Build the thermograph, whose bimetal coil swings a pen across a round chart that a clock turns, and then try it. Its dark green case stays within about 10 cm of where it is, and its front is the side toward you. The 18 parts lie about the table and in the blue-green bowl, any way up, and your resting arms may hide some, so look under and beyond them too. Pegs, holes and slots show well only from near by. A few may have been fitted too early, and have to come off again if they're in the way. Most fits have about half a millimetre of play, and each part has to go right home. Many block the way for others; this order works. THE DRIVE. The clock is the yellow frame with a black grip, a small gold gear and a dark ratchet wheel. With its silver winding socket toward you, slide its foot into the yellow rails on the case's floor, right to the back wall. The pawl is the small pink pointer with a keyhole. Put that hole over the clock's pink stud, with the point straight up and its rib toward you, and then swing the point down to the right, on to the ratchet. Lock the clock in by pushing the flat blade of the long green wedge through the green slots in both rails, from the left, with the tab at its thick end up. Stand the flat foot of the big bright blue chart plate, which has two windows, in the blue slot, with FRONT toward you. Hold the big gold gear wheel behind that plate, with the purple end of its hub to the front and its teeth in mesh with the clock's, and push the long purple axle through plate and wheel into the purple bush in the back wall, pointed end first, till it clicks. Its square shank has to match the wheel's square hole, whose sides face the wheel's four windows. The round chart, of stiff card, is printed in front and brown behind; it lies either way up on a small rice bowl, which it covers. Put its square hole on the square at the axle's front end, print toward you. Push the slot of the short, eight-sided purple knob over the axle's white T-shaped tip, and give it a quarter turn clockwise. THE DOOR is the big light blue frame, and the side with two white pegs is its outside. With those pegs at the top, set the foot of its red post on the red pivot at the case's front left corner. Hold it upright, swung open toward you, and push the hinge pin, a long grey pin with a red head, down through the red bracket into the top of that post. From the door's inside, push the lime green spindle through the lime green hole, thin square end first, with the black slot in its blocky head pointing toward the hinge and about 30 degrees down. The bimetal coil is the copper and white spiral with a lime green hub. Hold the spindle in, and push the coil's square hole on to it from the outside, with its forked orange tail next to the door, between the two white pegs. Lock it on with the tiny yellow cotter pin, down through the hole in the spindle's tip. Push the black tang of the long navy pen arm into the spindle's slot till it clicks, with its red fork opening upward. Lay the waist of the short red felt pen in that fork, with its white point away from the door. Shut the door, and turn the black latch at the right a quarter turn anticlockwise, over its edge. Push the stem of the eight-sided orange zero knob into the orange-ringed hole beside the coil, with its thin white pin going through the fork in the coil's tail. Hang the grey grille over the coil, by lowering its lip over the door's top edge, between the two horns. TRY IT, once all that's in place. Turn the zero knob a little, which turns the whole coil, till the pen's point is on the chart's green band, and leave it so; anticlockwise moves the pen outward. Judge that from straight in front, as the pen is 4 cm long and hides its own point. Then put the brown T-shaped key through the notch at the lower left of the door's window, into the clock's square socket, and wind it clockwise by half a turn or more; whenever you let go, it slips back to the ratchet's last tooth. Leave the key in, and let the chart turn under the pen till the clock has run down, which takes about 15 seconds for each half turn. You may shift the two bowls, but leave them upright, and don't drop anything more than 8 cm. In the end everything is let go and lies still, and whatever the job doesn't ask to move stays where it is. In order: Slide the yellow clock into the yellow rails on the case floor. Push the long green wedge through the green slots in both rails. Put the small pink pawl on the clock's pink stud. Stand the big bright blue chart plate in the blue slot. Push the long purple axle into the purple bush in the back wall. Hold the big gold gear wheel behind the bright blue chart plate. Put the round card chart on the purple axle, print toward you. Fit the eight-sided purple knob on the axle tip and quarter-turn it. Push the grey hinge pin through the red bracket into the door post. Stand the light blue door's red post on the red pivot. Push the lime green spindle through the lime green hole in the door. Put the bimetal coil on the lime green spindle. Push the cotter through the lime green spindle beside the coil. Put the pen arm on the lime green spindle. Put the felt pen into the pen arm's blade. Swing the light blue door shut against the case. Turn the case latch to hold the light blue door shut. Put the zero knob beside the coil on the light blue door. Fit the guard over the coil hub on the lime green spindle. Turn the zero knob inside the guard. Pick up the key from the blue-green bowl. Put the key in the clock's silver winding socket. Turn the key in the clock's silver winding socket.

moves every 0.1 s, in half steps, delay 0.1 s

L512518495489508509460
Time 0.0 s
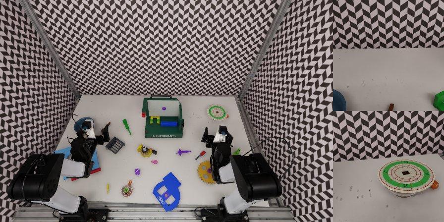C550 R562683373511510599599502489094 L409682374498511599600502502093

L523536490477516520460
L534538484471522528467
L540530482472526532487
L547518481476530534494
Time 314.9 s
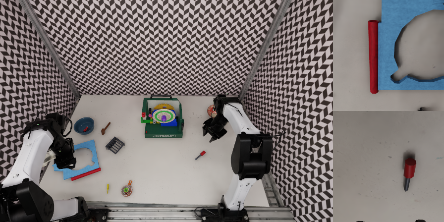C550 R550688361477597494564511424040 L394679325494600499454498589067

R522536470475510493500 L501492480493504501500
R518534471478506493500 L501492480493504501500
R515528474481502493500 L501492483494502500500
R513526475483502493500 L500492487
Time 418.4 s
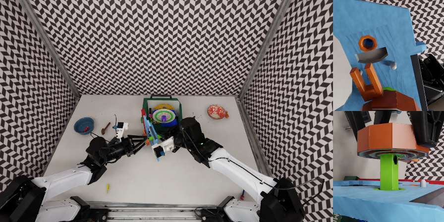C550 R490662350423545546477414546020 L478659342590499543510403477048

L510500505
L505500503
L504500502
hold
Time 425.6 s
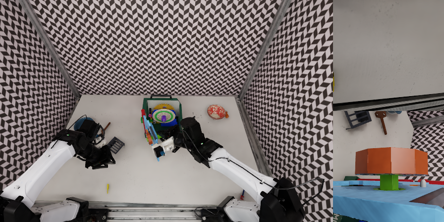C550 R490662350423545546477414546020 L437683322536593501590465527033

L468548457471504528500
L465548459471502528500
L466538464475502527500
L464540462475502527500
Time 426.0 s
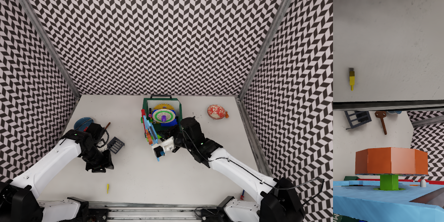C550 R490662350423545546477414546020 L434691319526596491593477528033

L467536462477502525500
L473522468483500520500
L477516470484500519500
L478514471483498517500
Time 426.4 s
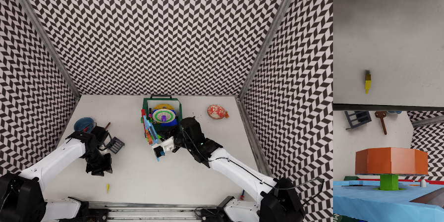C550 R490662350423545546477414546020 L432696317518597485595487527033

L478516469482498516500
L477516467480498517500
L477514467482498516500
L477514467482498516500
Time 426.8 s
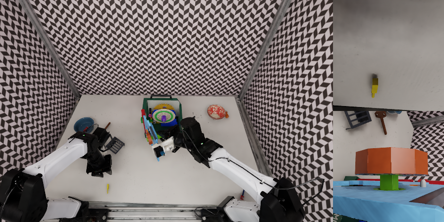C550 R490662350423545546477414546020 L430699316514597482596491528033

L481508469483498514500
L482504470485498513500
L485498473485498510500
L486498472487498509500
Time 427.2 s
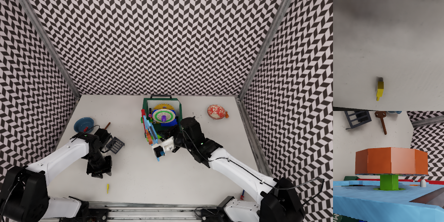C550 R490662350423545546477414546020 L429701316511598481596495528033

L486498472487498509500
L486496472487498509500
L486496472487500509500
L489496475487500506500
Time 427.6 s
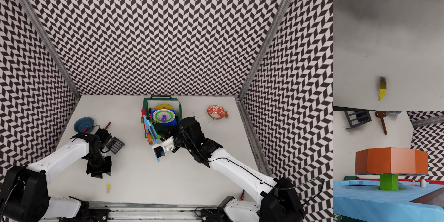C550 R490662350423545546477414546020 L429701315509597480596497528033

L493496482490500504500
L496498490
L499498496
hold
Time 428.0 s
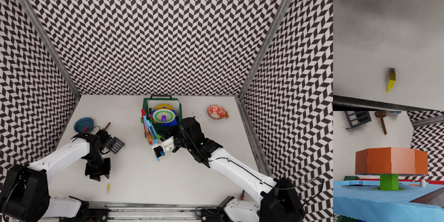C550 R490662350423545546477414546020 L428701312507596474596500528033

hold
hold
hold
L503498503
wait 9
L503512513514504501500
L507526520527510503500
L510538505528516505500
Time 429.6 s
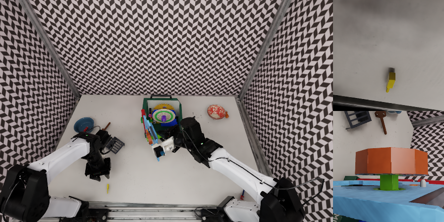C550 R490662350423545546477414546020 L428701313507597476596500527033

L508542491525518505500
L504534489520516504500
L503532495515510503500
L502530499513508502500
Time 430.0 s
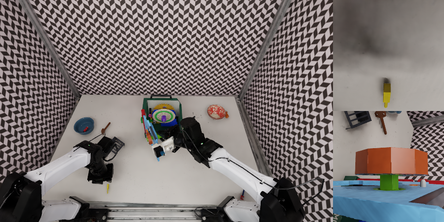C550 R490662350423545546477414546020 L430706310504599485598499517033

L500530500511506504500
L498524501510504502500
L497522503507502502500
L496522501507500502500
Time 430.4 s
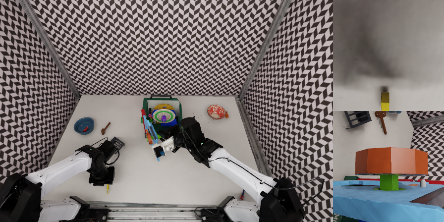C550 R490662350423545546477414546020 L430709309503599488599499514033

L496524498
L496526495503502503500
L496520498
L496516498
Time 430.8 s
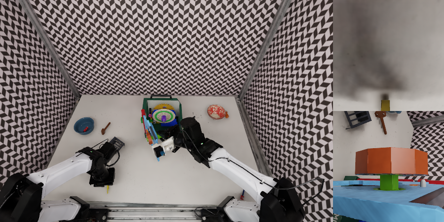C550 R490662350423545546477414546020 L430712309503599489599499514033

L496514498
L495512497
L495512497
L493512495
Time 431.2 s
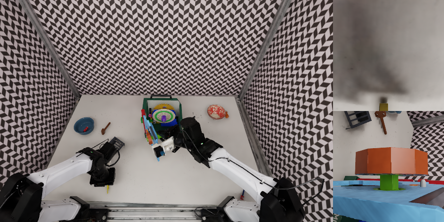C550 R490662350423545546477414546020 L430712309503599490599499514033

L495510497
L497506500
hold
hold
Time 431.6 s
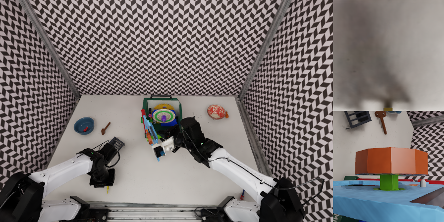C550 R490662350423545546477414546020 L430713309501599490599500514033

hold
hold
hold
L499500498500500500467
L499500498500500500467
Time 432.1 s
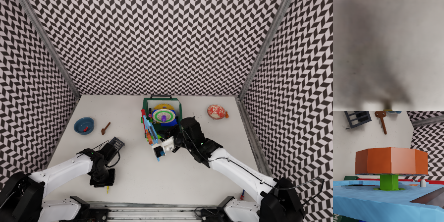C550 R490662350423545546477414546020 L430714309501599490599500514023

L499500498500500500487
L500498500500500500495
L500500500500500500495
L500500500500500500495
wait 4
L510468505502504493494
L520438511505506488494
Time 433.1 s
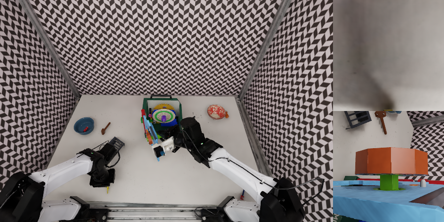C550 R490662350423545546477414546020 L430714309501599490599500514006

L536430530514510477494
L549438547522512468494
L552458545521516463494
L556468547523518462494
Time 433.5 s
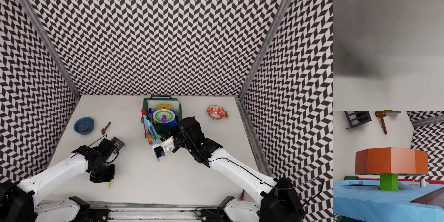C550 R490662350423545546477414546020 L433706313509600497599491509006

L560462560530520458494
L565454568537520454494
L563444573543522455494
L563440573544524456494
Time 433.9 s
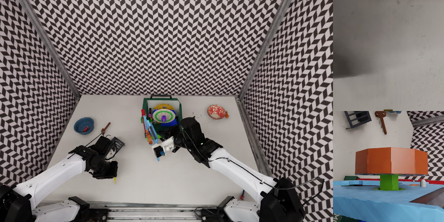C550 R490662350423545546477414546020 L440703318525597505597475500006

L560434572546526458494
L559430571548526458494
L555422569550526460494
L553416568553528460494
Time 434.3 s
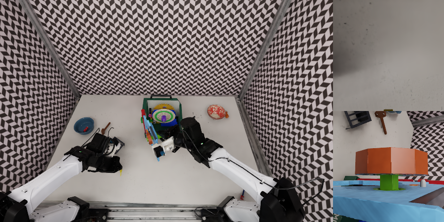C550 R490662350423545546477414546020 L446697325542589518591460485006

L549412563555528463495
L548410559556530464495
L544404554558530466495
L540402550559530467495
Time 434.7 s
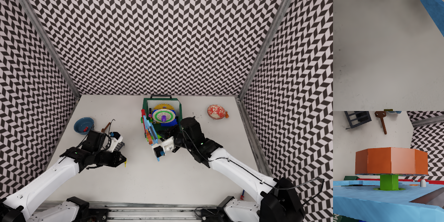C550 R490662350423545546477414546020 L451689332557577529582453467006

L536400545559530470495
L534396539562530470495
L532394533563530475494
L529392530566530475495
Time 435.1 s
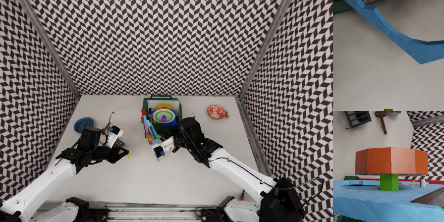C550 R490662350423545546477414546020 L454679337568563538572453448006

L525394523565530478494
L521396519564528479495
L519400513562528483494
L518404508561528485495
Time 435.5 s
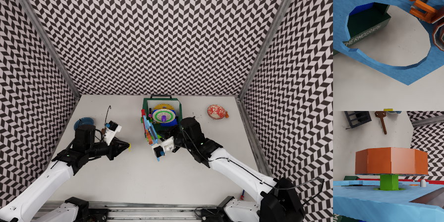C550 R490662350423545546477414546020 L457669340577547543562462431006

L515404503563528485494
L513400500565528486494
L509400495567526489495
L506402492567524492495
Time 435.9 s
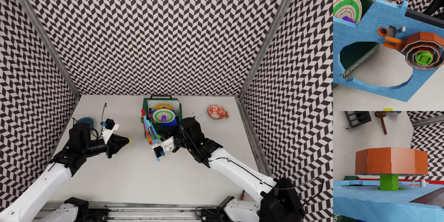C550 R490662350423545546477414546020 L458660341583534544553476418006

L503420497554514495494
L500436503540502500494
L529448494524504500494
L549454487517508501494
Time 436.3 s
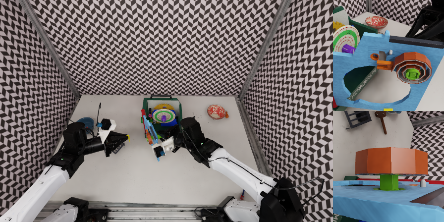C550 R490662350423545546477414546020 L458653341585525546549490413006

L561454482511512501494
L539452496511506498495
L530458511507500496494
L529466515507498496494
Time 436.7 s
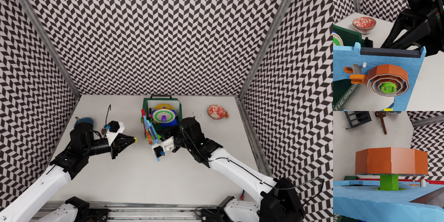C550 R490662350423545546477414546020 L466652337587527540543493410006

L530466516506500495494
L525460513509500495494
L520452517512500492495
L520450517515500493494
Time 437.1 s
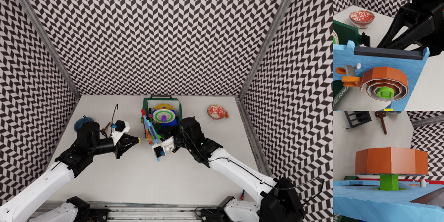C550 R490662350423545546477414546020 L470654338587531539544490411006

L522452516513500491494
L523452517515500490494
L523450517516500488495
L521446519518502490495
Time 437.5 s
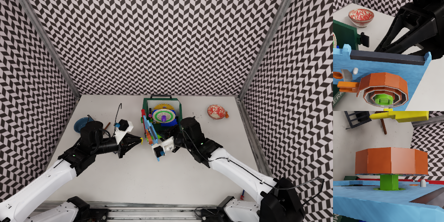C550 R490662350423545546477414546020 L472655338586532539544489411006

L517444517518502490494
L512444514518502490495
L509446511518502490494
L508448509516502488494
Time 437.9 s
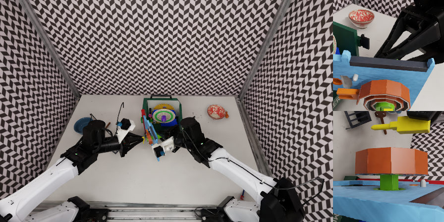C550 R490662350423545546477414546020 L474654339586533539544489411006

L508448509516502488494
L509448508516502488494
L508454506515502490494
L505466503510502494495
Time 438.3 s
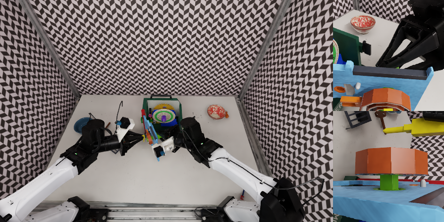C550 R490662350423545546477414546020 L474651340587529540544492411006

L503482500505502496495
L502494499
hold
L500504497
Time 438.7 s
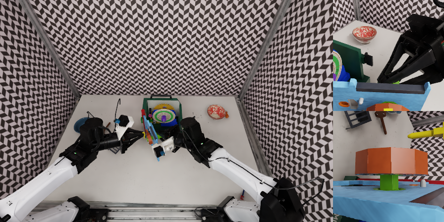C550 R490662350423545546477414546020 L475647341588525541543494410006

L500504497
L499504498
L499504498
L500504500
L500504500
L500504500
L500504500
L500504500
L500504500
L500504500
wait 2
L503502503503500500495
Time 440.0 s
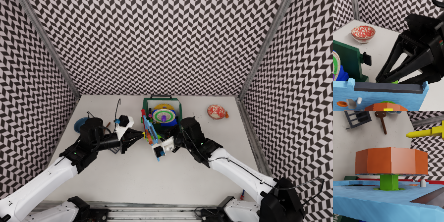C550 R490662350423545546477414546020 L475648341588525540543494410006

L508500506
L511502509
L510502512
L509496513506498498495
L509490513507498496494
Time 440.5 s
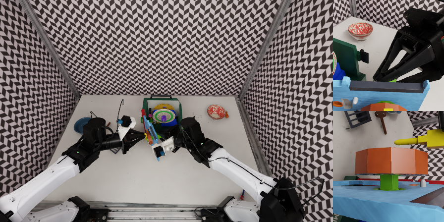C550 R490662350423545546477414546020 L476650341588527539542492410006

L510490512507498496494
L512490514506498498494
L510490512
L510490512
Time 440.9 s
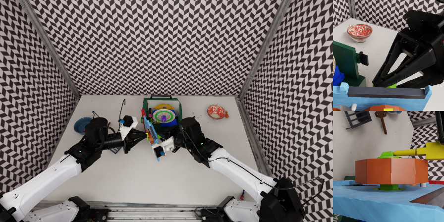C550 R490662350423545546477414546020 L478650342589526538541493409006

L508490509
L505490509
L502490509
L501490510
